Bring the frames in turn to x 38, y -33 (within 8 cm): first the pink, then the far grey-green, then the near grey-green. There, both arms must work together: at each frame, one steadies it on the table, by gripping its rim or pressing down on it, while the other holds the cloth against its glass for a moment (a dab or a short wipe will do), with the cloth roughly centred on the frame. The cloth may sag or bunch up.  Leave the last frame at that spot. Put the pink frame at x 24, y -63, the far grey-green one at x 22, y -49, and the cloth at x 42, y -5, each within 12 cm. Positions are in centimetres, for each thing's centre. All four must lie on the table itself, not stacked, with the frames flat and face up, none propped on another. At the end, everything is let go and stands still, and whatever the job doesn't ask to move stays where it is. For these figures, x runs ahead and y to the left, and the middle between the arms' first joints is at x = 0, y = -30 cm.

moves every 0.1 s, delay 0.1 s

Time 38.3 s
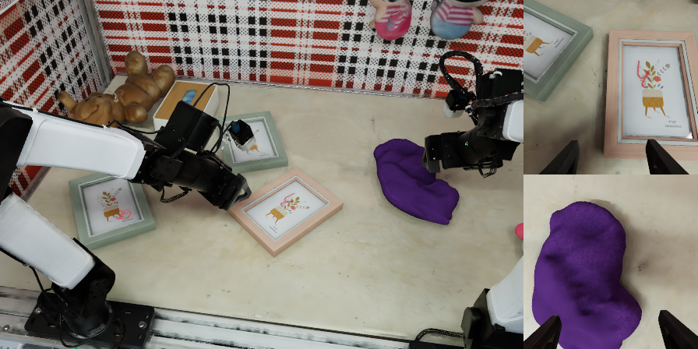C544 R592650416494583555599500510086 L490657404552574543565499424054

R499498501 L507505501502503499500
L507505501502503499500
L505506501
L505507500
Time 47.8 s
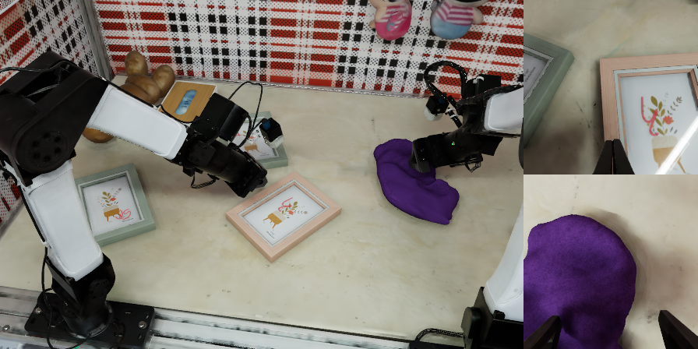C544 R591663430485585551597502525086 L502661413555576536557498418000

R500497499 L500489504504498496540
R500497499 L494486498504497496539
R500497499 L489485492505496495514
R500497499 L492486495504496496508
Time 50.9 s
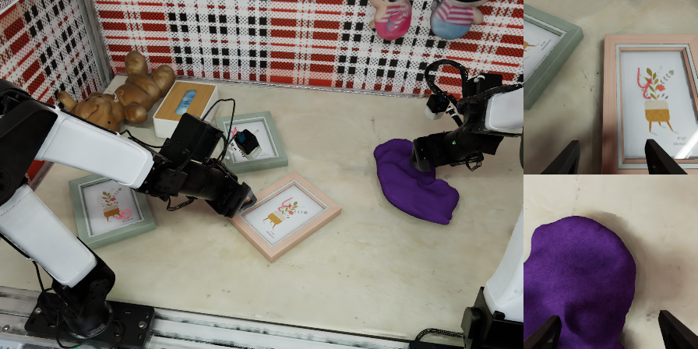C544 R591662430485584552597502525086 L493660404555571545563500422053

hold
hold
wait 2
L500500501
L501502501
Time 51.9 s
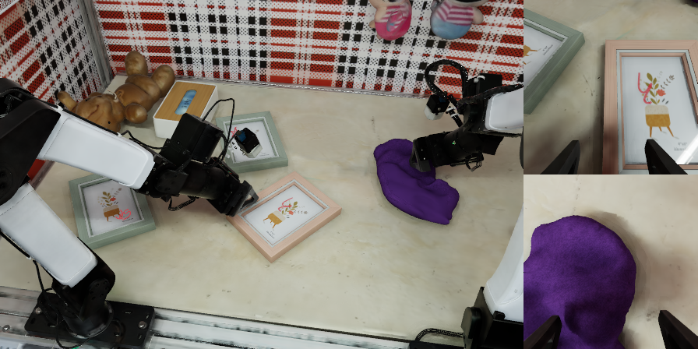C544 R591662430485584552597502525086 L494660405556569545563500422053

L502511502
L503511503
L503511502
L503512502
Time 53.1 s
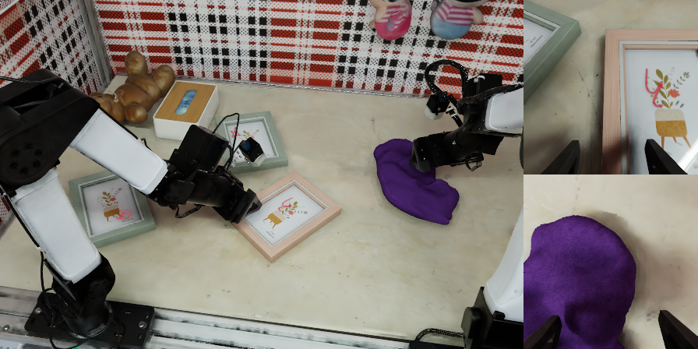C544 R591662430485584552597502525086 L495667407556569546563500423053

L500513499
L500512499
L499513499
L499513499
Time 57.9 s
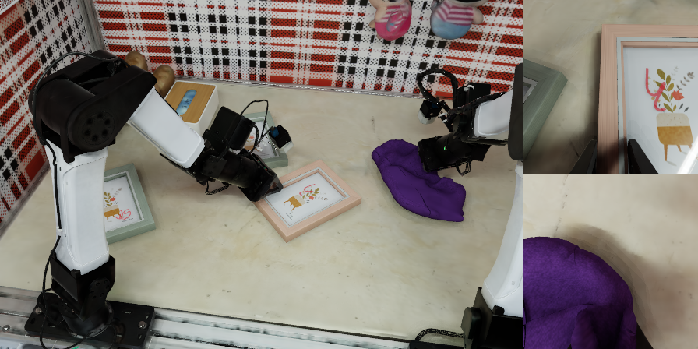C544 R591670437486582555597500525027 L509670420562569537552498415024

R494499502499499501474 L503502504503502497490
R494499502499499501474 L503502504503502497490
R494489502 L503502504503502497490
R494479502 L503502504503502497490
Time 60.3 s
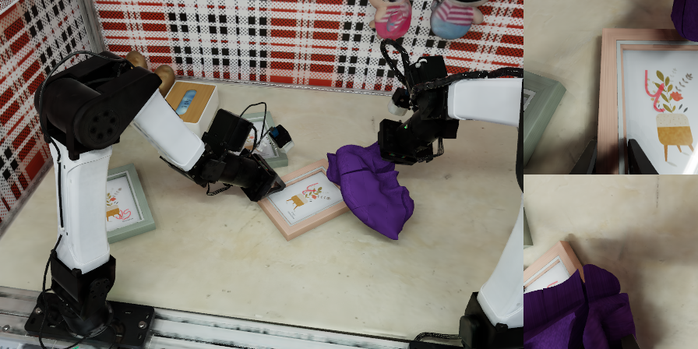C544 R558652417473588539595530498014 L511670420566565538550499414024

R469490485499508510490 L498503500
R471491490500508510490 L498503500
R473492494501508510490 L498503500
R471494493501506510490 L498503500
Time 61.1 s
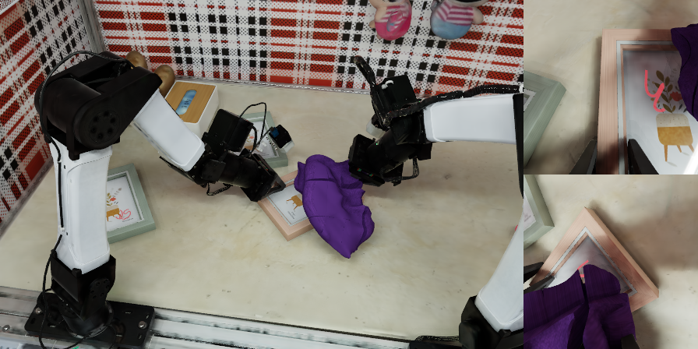C544 R544656409466586537590542486014 L511670421566565538550499414024

R485493505503501504490 L498503500
R485496504503501503490 L498503500
R487499503502501503490 L498503500
R488502503 L498503500
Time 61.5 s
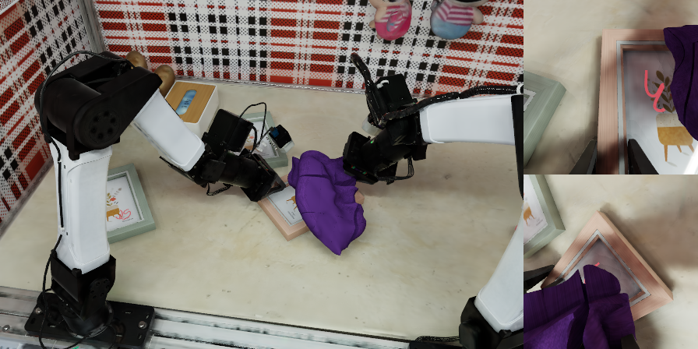C544 R540654411463584539588545486014 L511670421566565538550499414024

R490503503 L498503500
R491503503 L498503500
R493501503 L498503500
R494499502 L498503500
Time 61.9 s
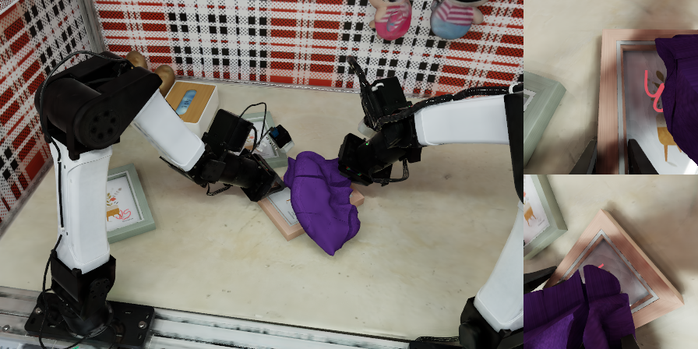C544 R539656411463584539588546485014 L511670421566565538550499414024

R495498502 L498503500
R495498501 L498503500
R495498501 L498503500
R495498501 L498503500
R495498501 L498502500
R495498500 L498503500
R495498501 L498503500
R496498501 L498502500
R496498501 L498502500
R496498501 L498502500
R496498501 L498503500
R496498501 L498503500
R496498501 L498502500
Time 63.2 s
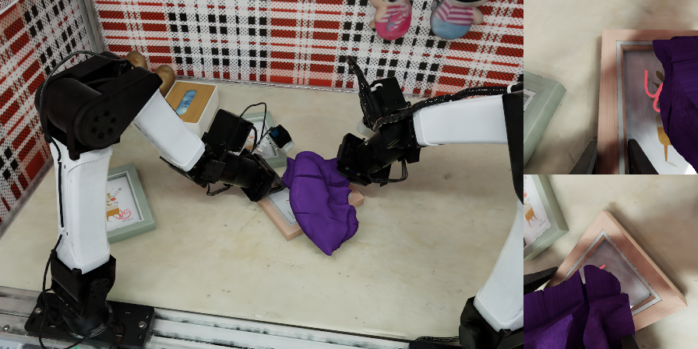C544 R538656411463584539587546485014 L511670421566565538550499414024

R497498501 L498502500
R499498501 L498503500
R499499501 L498502500
R500499502 L498502500
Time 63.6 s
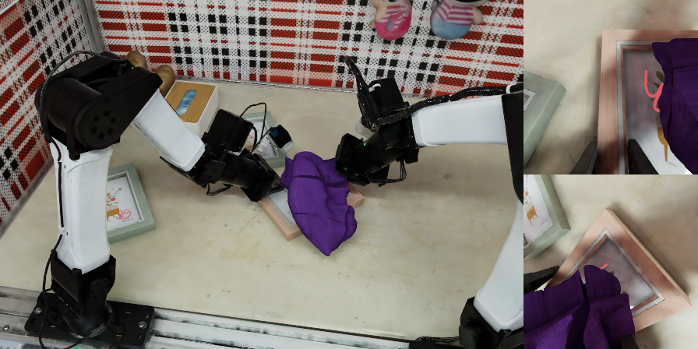C544 R537656411462584540587546485014 L511670421566565538550499414024

R500499501 L498502500
L498502500
L498502500
L498502500
L498502500
L498502500
L498502500
L498502500
L498502500
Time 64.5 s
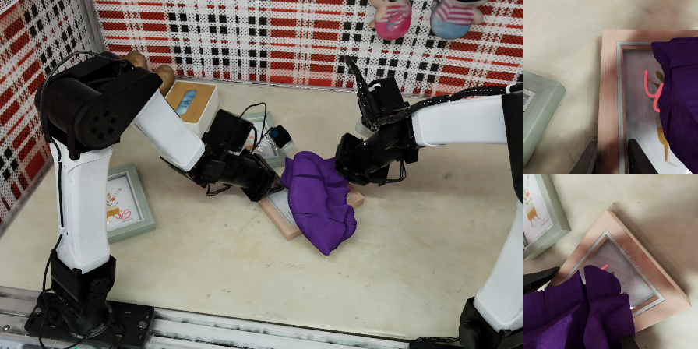C544 R537656411462584540587546485014 L511670421566565538550499414024

L498502500
L498502499
L498502500
L498502499
L498502500
L498502500
L498502499
L498502499
R499501501 L498502499
R499502501 L498502500
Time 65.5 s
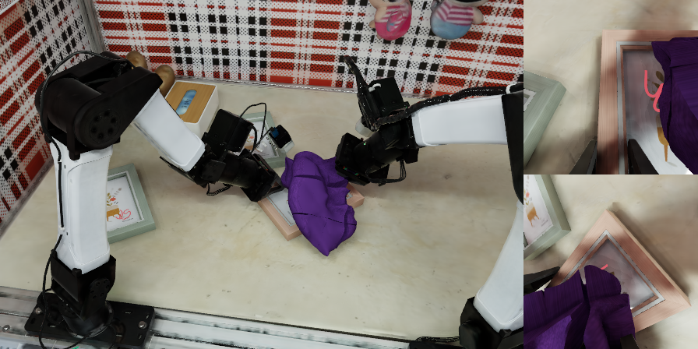C544 R537656411462584540587546485014 L511670421566565538550499414024

R498505502 L498502499
R498508503 L498502499
R499509502 L498502499
R499510502 L498502500
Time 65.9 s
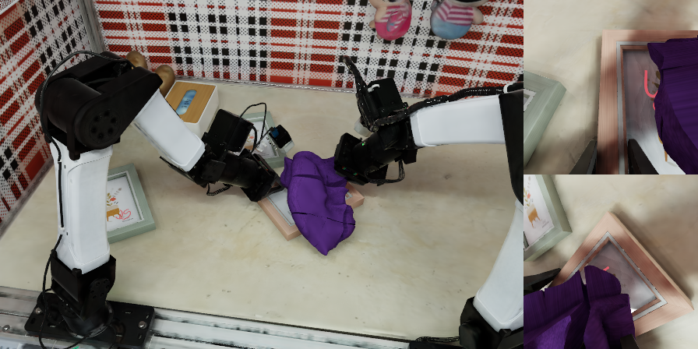C544 R537657412462583540587546486014 L511670421566565538550499414024

R498510502 L498502499
R498510502 L498502499
R498512501 L498502500
R499512501 L498502499
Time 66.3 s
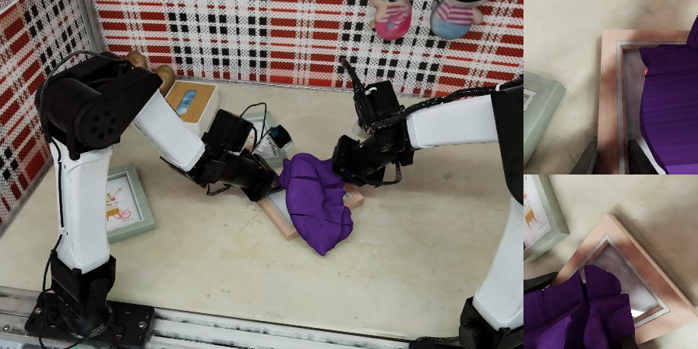C544 R536659413462583541587547486014 L511670421566565538550499414024

R499511501 L498502499
R499512501 L498502500
R498513500 L498502499
R498514498 L498502499
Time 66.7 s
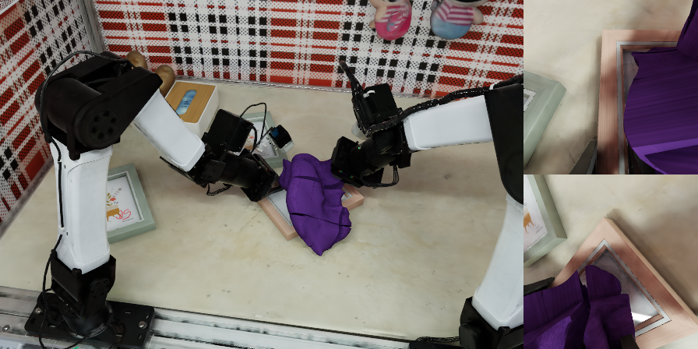C544 R536660415463583543587546485014 L511670421566565538550499414024

R498516496497499500490 L498502500
R498517494497498500490 L498502499
R498518492496498500490 L498502499
R498519491496498500490 L498502499
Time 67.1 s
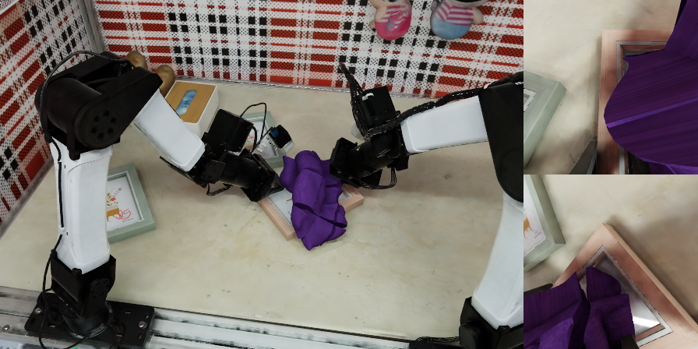C544 R536662416464582544587547485014 L511670421566565538550499414024

R498520490495498500490 L498502499
R498520490495498500490 L498502499
R497521489495497500490 L498502499
R498523488495497500490 L498502499
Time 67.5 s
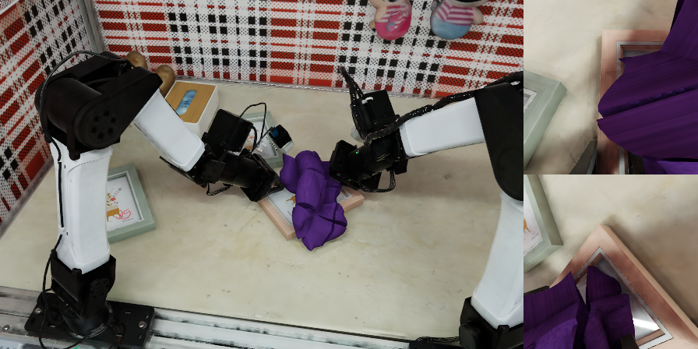C544 R536663417463581545587547486014 L511670421566565538550499414024

R498525487494497499490 L499502499
R498527485493497499490 L499502498
R500500500500500500490 L499502498
R500500500 L500502497
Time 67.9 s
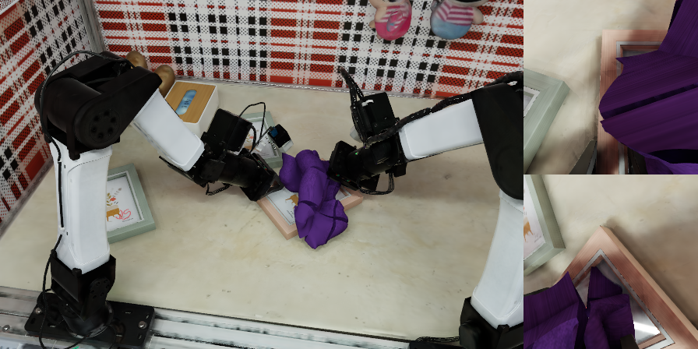C544 R536664418463580547587548487014 L510670421566565538551500414024

L500502497
R499501498 L500502497
R499502499 L501502497
R499503499 L501502497
R499503499 L500502497
R499503499 L500502497
R499503499 L500502497
R499503499 L501502497
R499503499 L500502497
R499503499 L500502497
R499503499 L500502497
R499503499 L500502497
R499503499 L501502497
R499503499 L501502497
R499503499 L500502497
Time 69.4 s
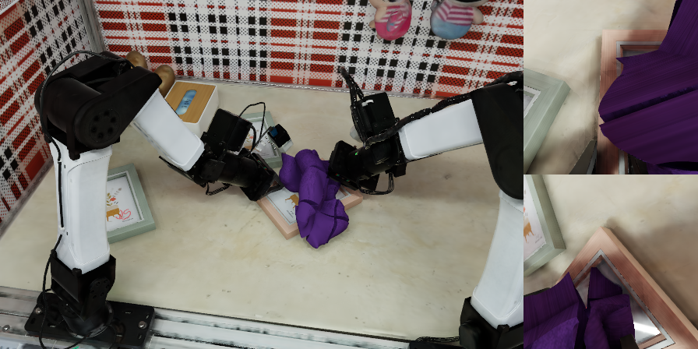C544 R536664418463580547586548487014 L510670421566565538551500414024

R499503499 L500502497
R499503499 L500502497
R499502499 L501502497
R499503499 L501502497
R503499496 L501502497
R506495494 L501502497
R515485489 L501502497
R524474485 L501502497
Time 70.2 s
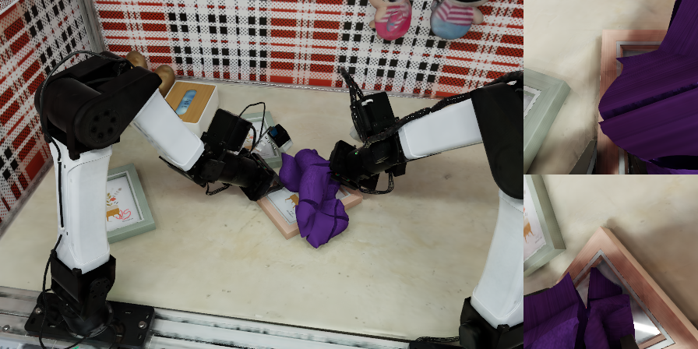C544 R536663417463580547587548487014 L510670421565565539551500414024

R522476485 L500502497
R526470491501500499490 L500500497
R527468494502499497490 L499498498
R524470496502499497490 L499498498
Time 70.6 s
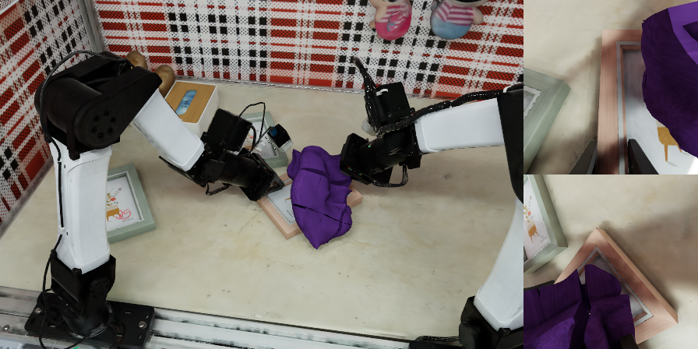C544 R543657414464582545587547485014 L510670421565565539551500414024

R525461516506500493490 L499484498
R524456533509501489490 L500469498
R524458543511502485490 L506461497
R526470544509503483490 L515456497500499499490
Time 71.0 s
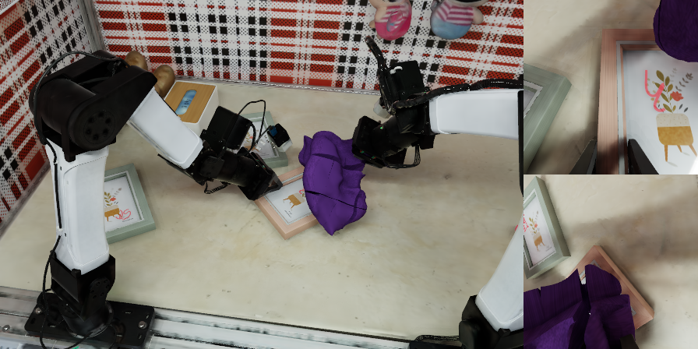C544 R547645423470580552590542487013 L508668420562569537552500414024

R527483538506504481490 L524451498502499496490
R524490525504503485490 L524455500503499493490
R525486527505503485490 L533458499503498491490
R526480531507503485490 L544460499504497489490
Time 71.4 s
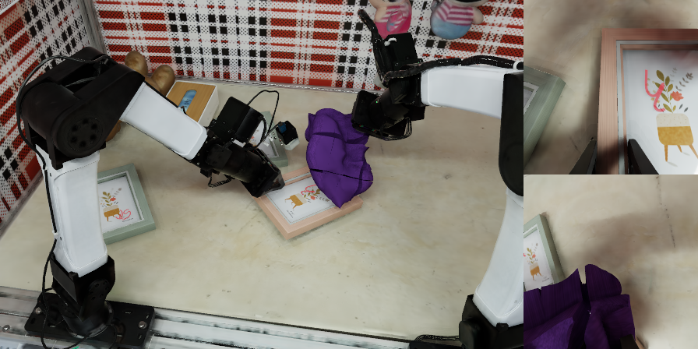C544 R551642433482581555595529487013 L510665417557574536552502414024

R527475540509503483490 L555460497504496488490
R524479531508503486490 L549463501504496487490
R523480529507502486490 L550466503503495486490
R524480530507502486490 L552466503503494485490
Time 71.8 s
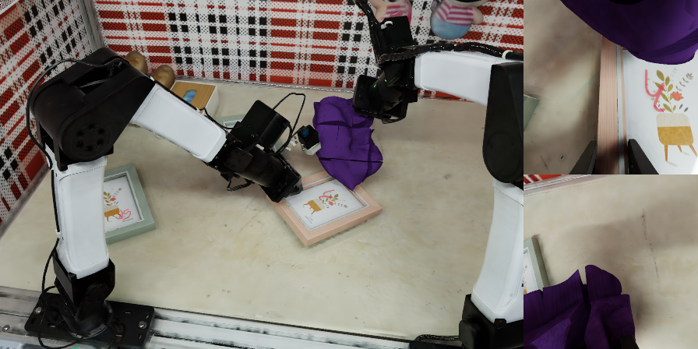C544 R555638443493579561598518488013 L520664412555575536551504414024

R526477537508502484490 L560466502504493485490
R524480529507503487490 L553467501504494486490
R523482522506502488490 L553467500503494486490
R521484517505502490490 L553468500502493486490
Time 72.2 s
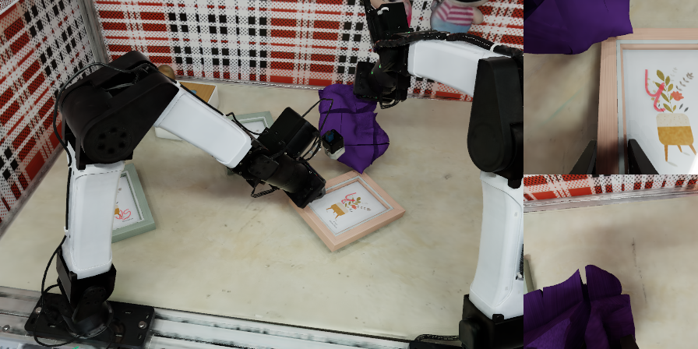C544 R558634453501576565599508489013 L532664409554574539553506415025

R520483519505502490490 L559468499502493486490
R518485516505502492490 L550469499502494486490
R516488510504502494490 L550470496501494486490
R514490504503502496490 L552470496501493486490
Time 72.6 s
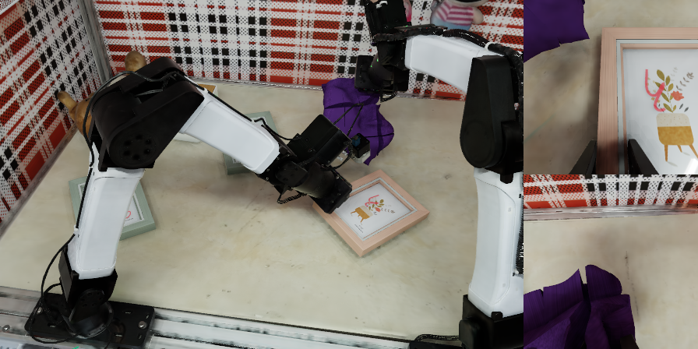C544 R560633457506574567599502489013 L543665407553574542556507417025

R513490504503502497490 L559471496501493486490
R513490504503502497490 L551471495501494486490
R512490504503502498490 L550472493500494487490
R512490504503502498490 L550472494500493487490
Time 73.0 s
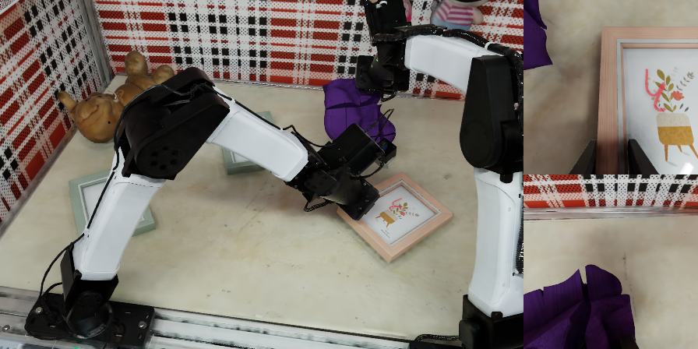C544 R561633457507574567599501489013 L555665404552573545559508419025

R512490504503502498490 L557474494500493487490
R512490504503502498490 L545474494499495487490
R512490504503502498490 L539482494499495487490
R512490503503502498490 L532487496499495488490
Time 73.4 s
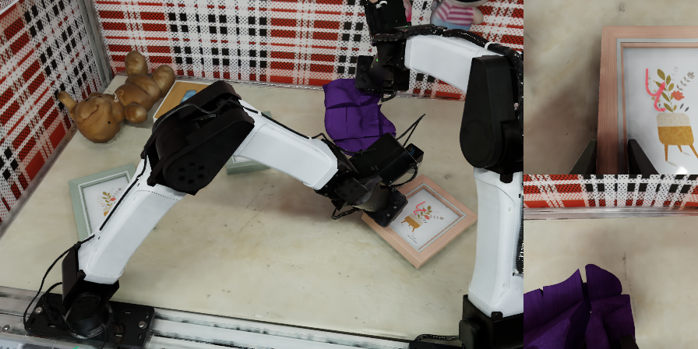C544 R561633457507574567599500489013 L566665401551572547561508421025

R510490503503502499490 L534490497499495488490
R506490503 L527494498499496489490
R503490502 L520497498499497490490
R502490502 L515498499499498491490
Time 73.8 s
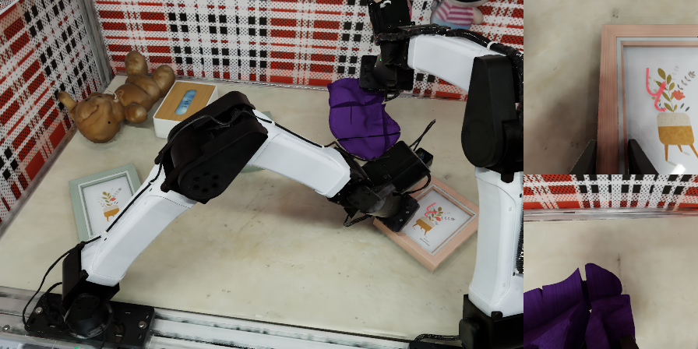C544 R563633458509574567599499488013 L571668401552570549564506424024

R502490502 L513499499499499492490
R502491502 L511501499499499493490
R502491502 L511501499499500493490
R502491502 L510503499499500494490
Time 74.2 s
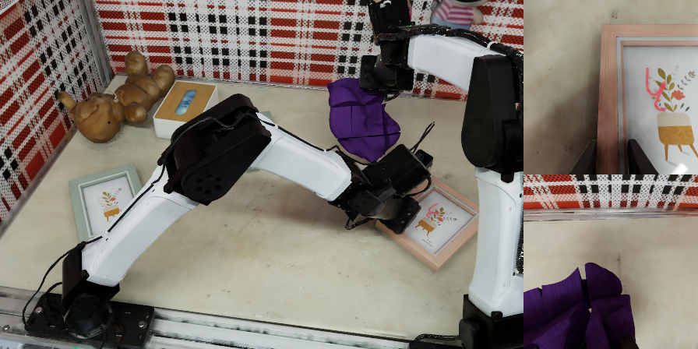C544 R563633458509574567599499488013 L572669401553569549565504424025

R502491502 L509506499500500495490
R502491502 L508507499500500495490
R501491502 L507506499500500496490
R501491502 L506505499500500497490
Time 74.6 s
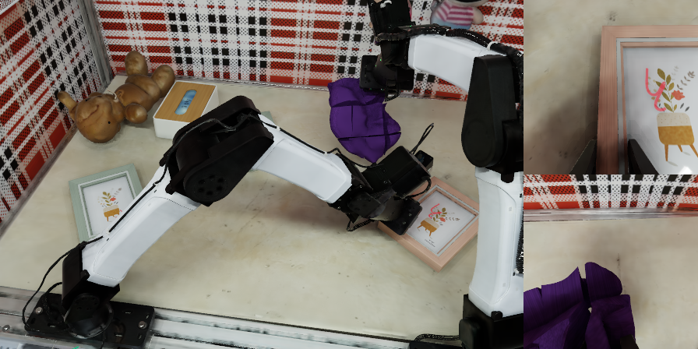C544 R564633458509574567599499488013 L573669401555567549565502424025

R500492501 L505505499
R500492501 L505505499
R500492501 L504505499
R500492501 L505505499
R500492501 L504505499
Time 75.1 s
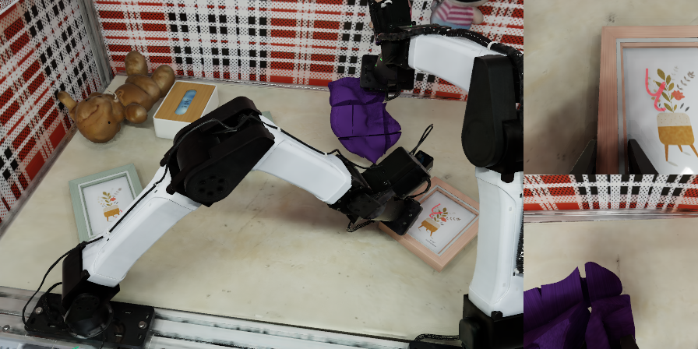C544 R564632458509573567599499488013 L573670401556567549565502424024

R500493501 L503504498
R500493501 L502504498
R500493501 L502504498
R500493500 L502504498
R500493500 L502504498
R500493500 L502504498
R500493500 L502503498
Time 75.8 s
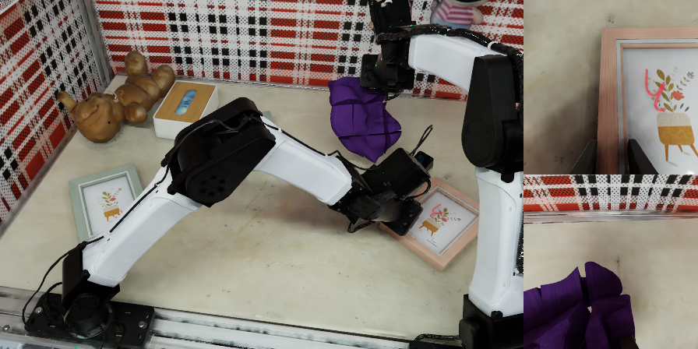C544 R564632458509573568599499488013 L574670401556566549565501424024

R500493500 L501503498
R500494500 L501503498
R500494500 L501503498
R500494500 L501503498
R500494500 L501503498
R500494500 L501503498
R500494500 L501503498
R500494500 L501503498
R500495500 L501503498
R500495500 L501503498
R500496500 L501503498
R500495500 L500503498
R500496500 L501503498
R500496499 L501502498499500500530
R500496499 L500502498499500500530
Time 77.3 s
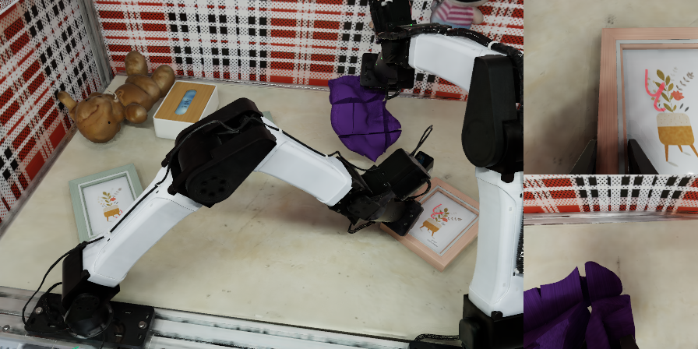C544 R564632458509573568599500488013 L574670401556566550565502424028

R500496499 L500495498499500500525
R500497499 L501489494497502500500
R500497499 L499472492497502500500
R500497499 L498454490497502500500
R500497499 L488442493497499500500
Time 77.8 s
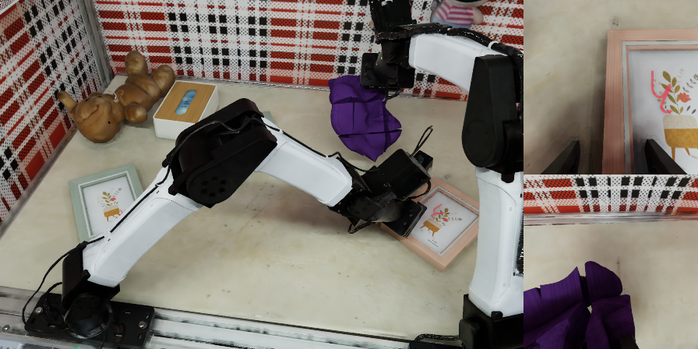C544 R564631458509573568599500488013 L573670402554567551566504425053

R500497499 L482429498497496497500
R500497499 L489430502499496493500
R500497499 L483437511500492491500
L475451516499488491500
